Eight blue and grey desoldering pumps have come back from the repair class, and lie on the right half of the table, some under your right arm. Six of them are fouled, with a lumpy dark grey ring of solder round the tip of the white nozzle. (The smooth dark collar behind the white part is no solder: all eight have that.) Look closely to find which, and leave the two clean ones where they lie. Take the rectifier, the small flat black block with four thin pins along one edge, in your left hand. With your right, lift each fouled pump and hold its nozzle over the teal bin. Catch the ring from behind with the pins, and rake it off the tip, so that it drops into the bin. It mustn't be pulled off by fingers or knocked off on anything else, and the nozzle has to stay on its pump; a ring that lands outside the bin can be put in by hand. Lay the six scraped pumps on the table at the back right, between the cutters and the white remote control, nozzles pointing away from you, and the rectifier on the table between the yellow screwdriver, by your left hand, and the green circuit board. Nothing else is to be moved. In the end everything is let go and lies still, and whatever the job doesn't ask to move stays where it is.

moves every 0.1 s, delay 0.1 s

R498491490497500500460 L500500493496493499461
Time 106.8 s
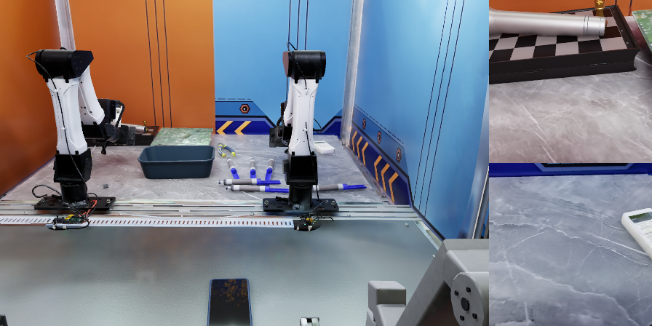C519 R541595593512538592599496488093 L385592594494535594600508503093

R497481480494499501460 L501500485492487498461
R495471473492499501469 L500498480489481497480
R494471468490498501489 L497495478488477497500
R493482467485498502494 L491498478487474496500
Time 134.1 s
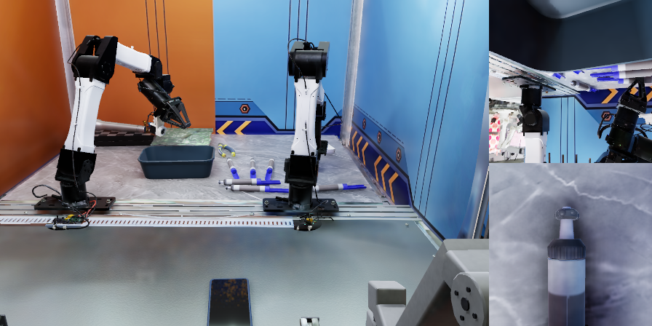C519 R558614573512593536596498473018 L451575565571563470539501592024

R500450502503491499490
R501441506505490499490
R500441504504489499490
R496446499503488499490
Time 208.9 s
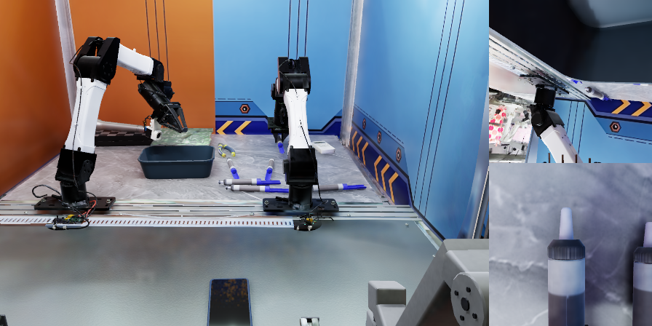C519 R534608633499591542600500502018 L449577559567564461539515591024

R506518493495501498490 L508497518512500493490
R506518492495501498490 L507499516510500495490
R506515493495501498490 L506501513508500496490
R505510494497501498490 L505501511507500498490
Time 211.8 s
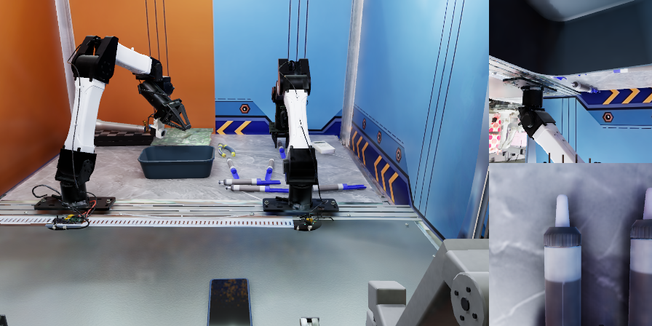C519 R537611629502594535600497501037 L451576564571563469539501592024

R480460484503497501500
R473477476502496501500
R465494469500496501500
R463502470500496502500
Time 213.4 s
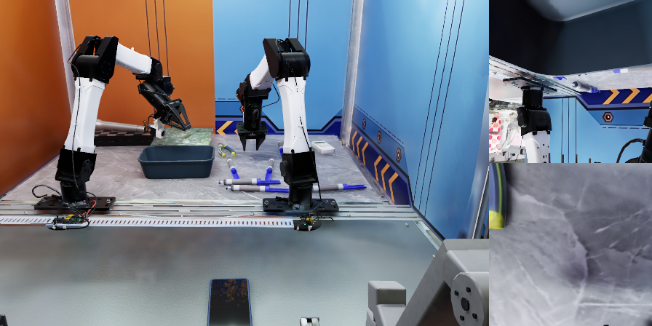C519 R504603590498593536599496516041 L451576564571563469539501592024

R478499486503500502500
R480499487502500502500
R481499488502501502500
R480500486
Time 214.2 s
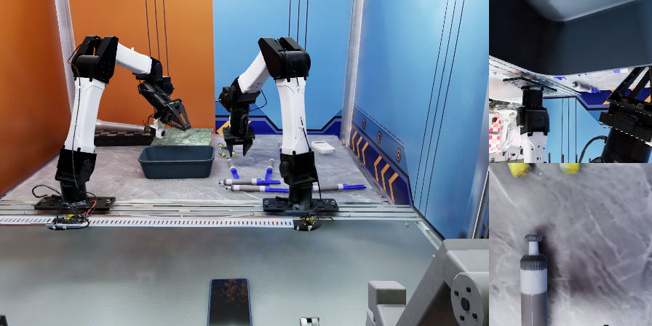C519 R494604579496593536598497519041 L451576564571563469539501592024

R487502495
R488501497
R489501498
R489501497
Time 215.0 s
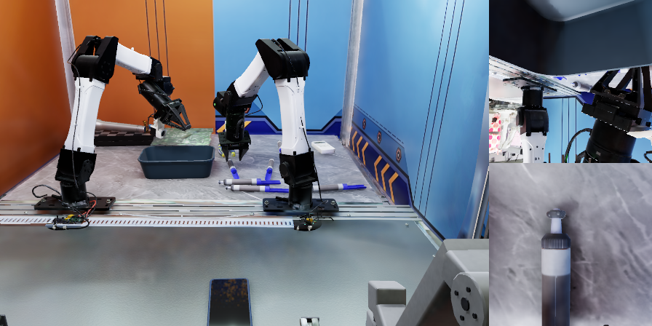C519 R490607574496593536598496520041 L451576564571563469539501592024

R494498502
R494498502
R494498502
R495498502
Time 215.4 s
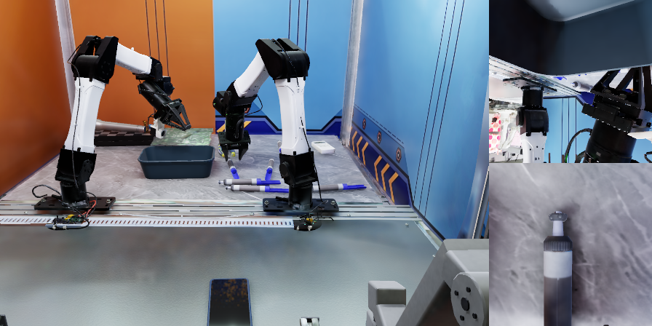C519 R490607574495593537598497520041 L451576564571563469539501592024

R497499502
R498499502
R499499501
hold
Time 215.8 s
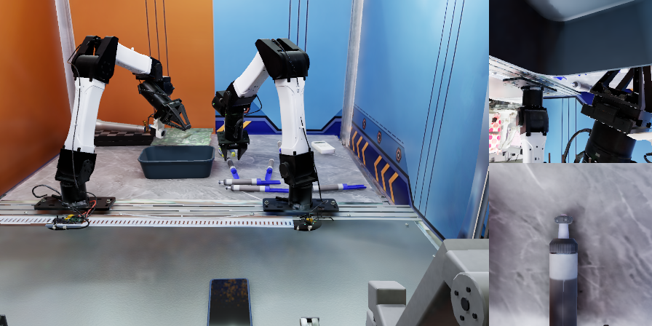C519 R489607575495592538598498519041 L451576564571563469539501592024

hold
R499505501
R498510501
R499513500
R500517498
R502520496
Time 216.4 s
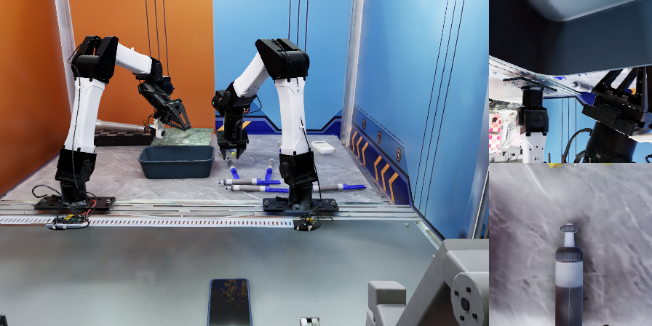C519 R488606576493591540598499519041 L451576564571563469539501592024

R502522497497500498500
R502522497497500498500
R502522496497500498500
R503518496497500498500
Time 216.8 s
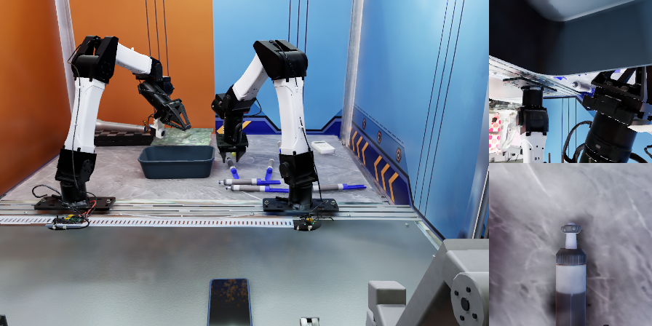C519 R488609576493591540598499519041 L451576564571563469539501592024

R503515496497500498500
R503513496498500498500
R503513496497500498500
R504513495497500498500
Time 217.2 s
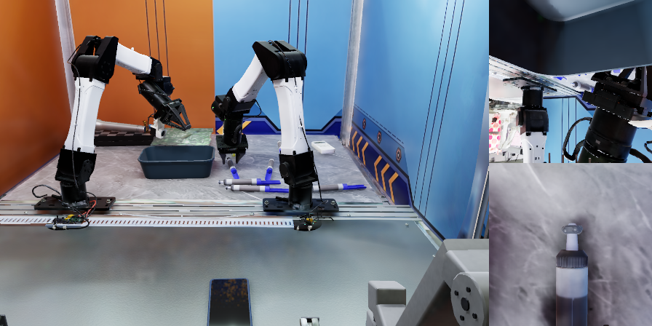C519 R487610576493591540598499519041 L451576564571563469539501592024

R503511495497500498500
R503507496
R501503499
hold
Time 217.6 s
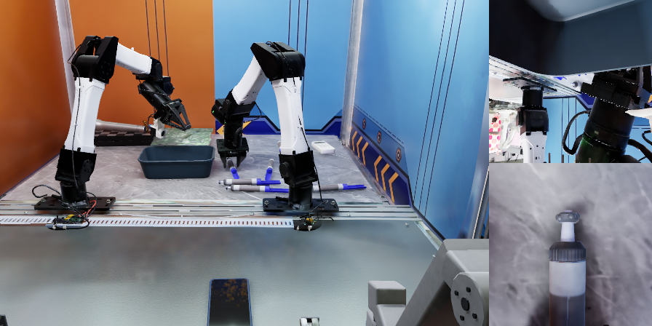C519 R488613575495592538598498519041 L451576564571563469539501592024

hold
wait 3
R500500500500500500460
R500500500500500500460
R500500500500500500482
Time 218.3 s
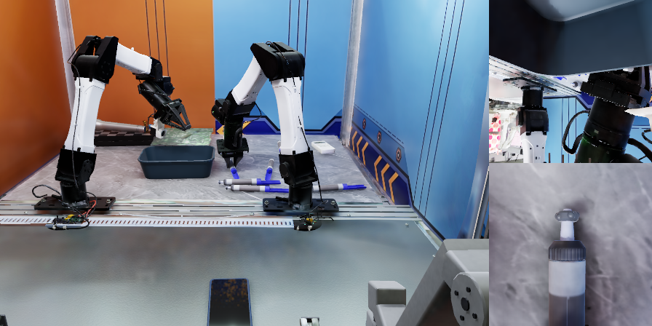C519 R488614575495592538598498519019 L451576564571563469539501592024

R500500500500500500483
R500500500500500500483
R500500500500500500483
R500490500501498500490
R500481500501496500490
R500467500502494500490
R499455500503492501490
R496444503505490502490
R494440504506488503490
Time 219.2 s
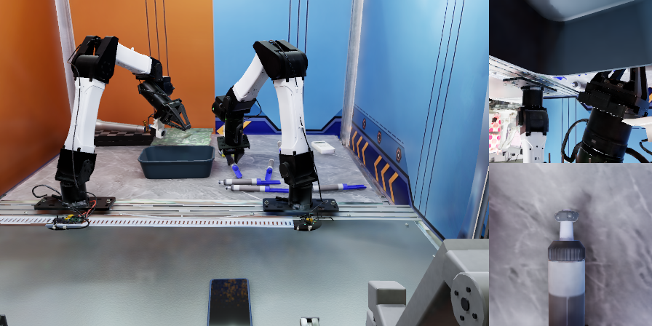C519 R489609574495593538597496523018 L451576564571563469539501592024

R491448497507483503490
R489457490507479503490
R486468484507476504490
R484477482507474504490
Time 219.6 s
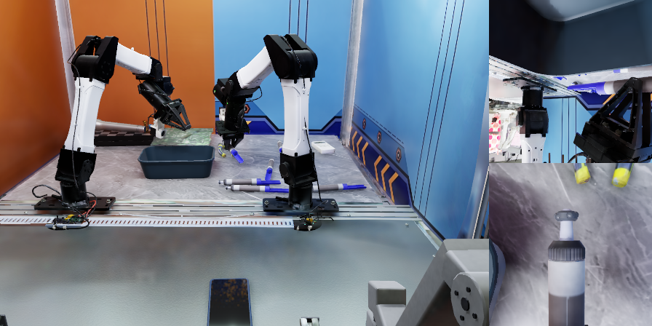C519 R487595574486589543593497536018 L451576564571563469539501592024

R480487478507473505490
R477489480509472506490
R474487482510472508490
R473483484511472510490
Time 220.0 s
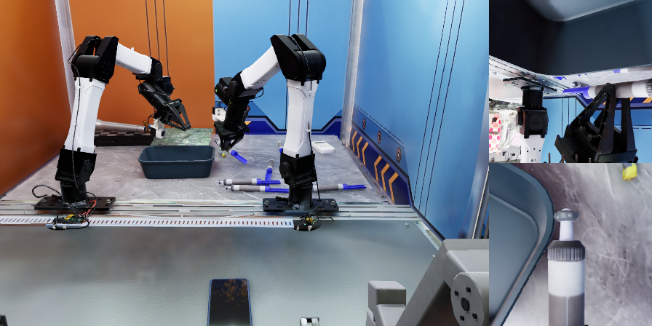C519 R483595567475588541583497556018 L451576564571563469539501592024

R471481486511471511490
R471481485511471512490
R468481486510471512490
R468481486510472512490
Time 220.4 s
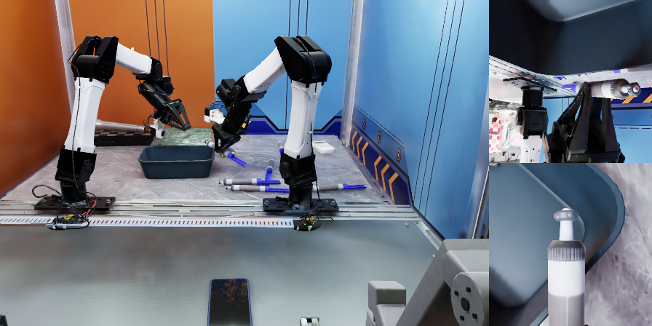C519 R478595561460584538567499574018 L451576564571563469539501592024

R472480491508478511490
R475481495507483510490
R478481499506487508490
R479483501505488507490
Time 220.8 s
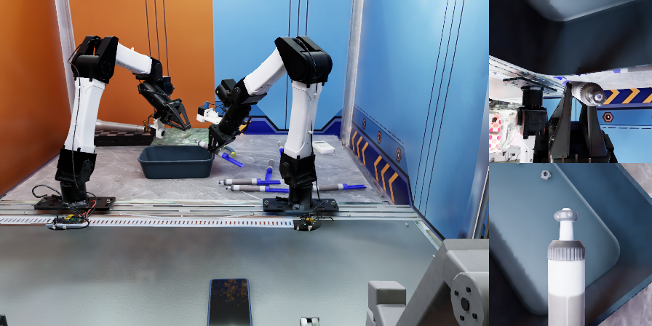C519 R472593559449579533553499585018 L451576564571563469539501592024

R479484503505490507490
R479483505505491507490
R478480506505491507490
R478478507505491508490
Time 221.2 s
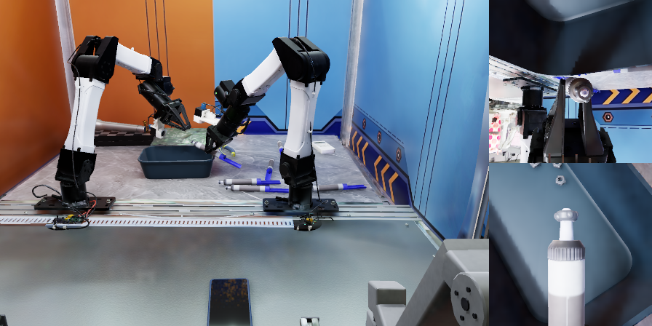C519 R470594558446579530548500588018 L451576564571563469539501592024

R480478506505492507490
R484481504505493506490
R487482503504495506490
R488483503504495506490
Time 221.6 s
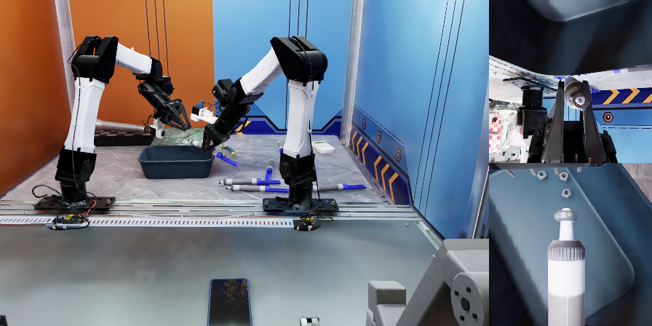C519 R467593559444578529545499589018 L451576564571563469539501592024

R488483503504496506490
R488483503504496505490
R490485503503497505490
R493488503503497504490
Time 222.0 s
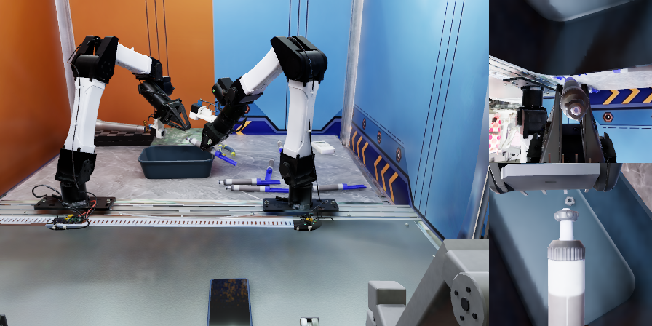C519 R465591560441576529543499590018 L451576564571563469539501592024

R497494501
R500497500
R501498501
R501499501
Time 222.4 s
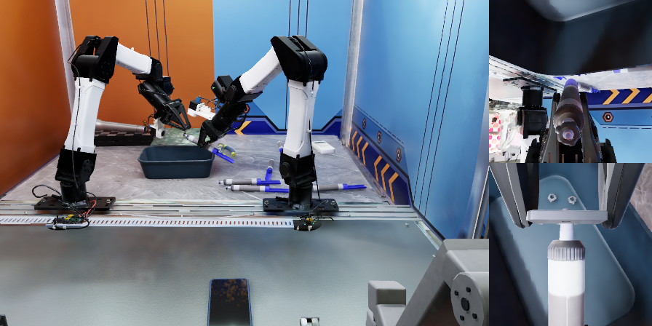C519 R464589560439574528540499591018 L451576564571563469539501592024

R501498501
R501498501
R501498501
R501498500
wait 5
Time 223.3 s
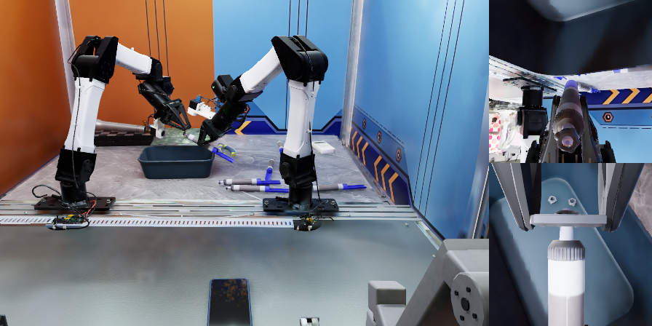C519 R464588560438573529540498591018 L451576564571563469539501592024

hold
L500503500
L500506499
L500507499
L499507500
L499506502
L499506502
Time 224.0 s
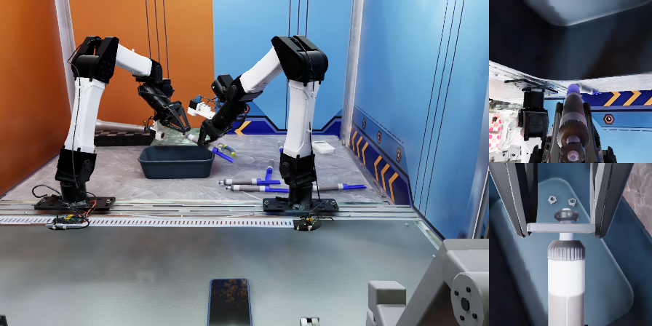C519 R464588560438573529540498591018 L451578563571563469539502592024

L499506502
L499504503
L499503503
L499503502
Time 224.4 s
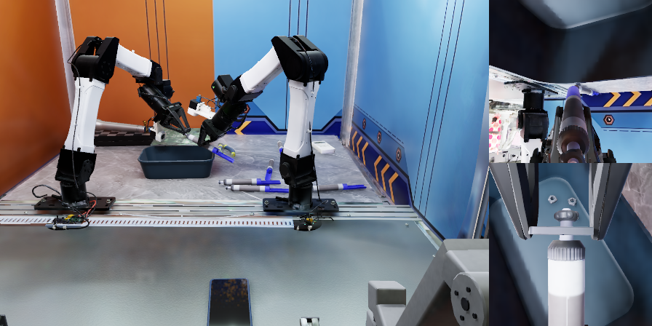C519 R464588560438573529540498591018 L451579563571563469539502592024

L499503502
L499503502
L498503502
L498503502
L498502501
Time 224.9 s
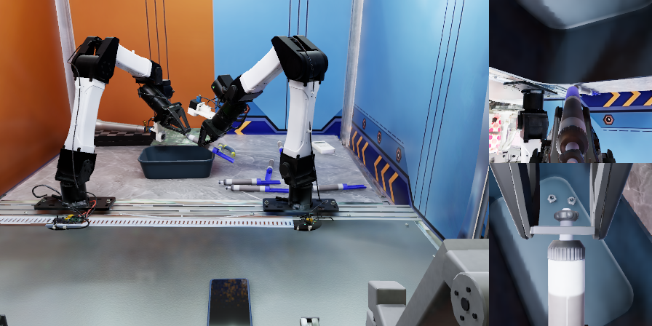C519 R464588560439574529541498591018 L451579563571563469539501592024

L498502501
L499502501
L499502501
L499502501
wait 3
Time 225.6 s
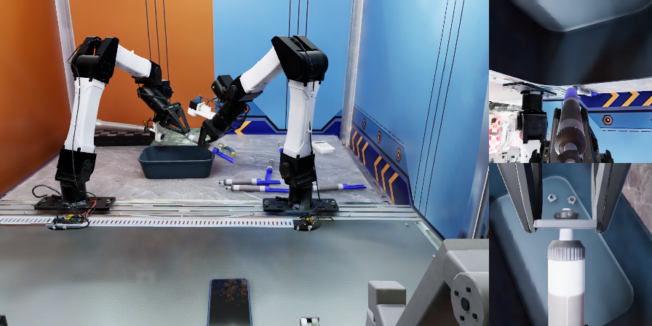C519 R464589560439574529541498591018 L451579564571563470539501592024

hold
L499501500
L497501501
L495501502
L492500503
L490498504
L487497506
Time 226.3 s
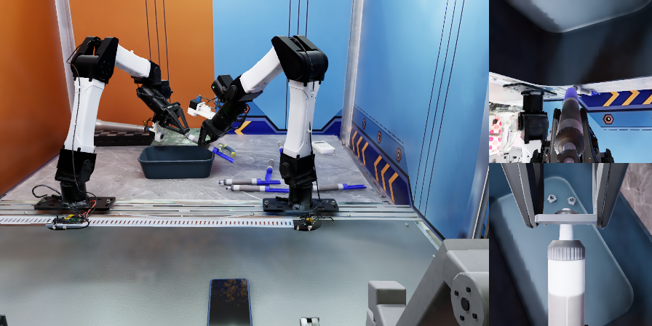C519 R464588560438573529541498591018 L450579564572563470539499592024

L484494507498499503490
R502502499 L482493508499499504490
R503504497498500498490 L480492509500499505490
R504506496497501497490 L479492509500499506490
